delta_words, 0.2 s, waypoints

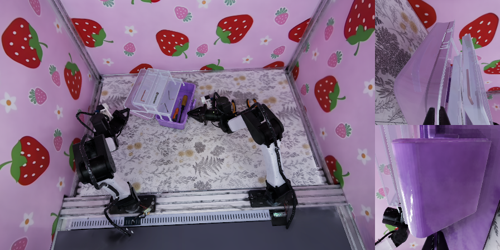R -11 900 578, -96 18 22, 18 98 -5, 4. L -314 852 569, 33 26 91, 46 -88 8, 4. Camera 971, -2 87 49, 100 3 0

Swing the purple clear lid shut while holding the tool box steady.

R right 0 tipaway 0 close 4 L right 21 up 31 near 5 tipaway 6 cw 1 tipleft 17 close 4
